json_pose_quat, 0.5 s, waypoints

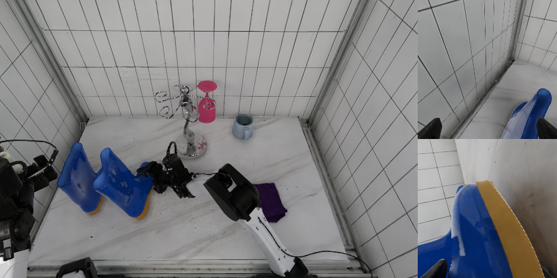R 383 201 44, 26 89 -37, -18 -33 -93, 75. L 205 418 373, 77 54 -34, 57 -82 0, 92. Camera -136 -57 886, 65 0 -76, 0 -100 0
{"right": {"position": [0.383, 0.201, 0.044], "rotation": [0.561, -0.812, 0.150, -0.057], "gripper": 0.075}, "left": {"position": [0.205, 0.418, 0.373], "rotation": [0.172, -0.781, -0.247, -0.547], "gripper": 0.092}}

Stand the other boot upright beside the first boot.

{"right": {"position": [0.383, 0.203, 0.040], "rotation": [0.552, -0.818, 0.154, -0.058], "gripper": 0.034}, "left": {"rotation": [0.172, -0.781, -0.247, -0.548], "gripper": 0.093}}
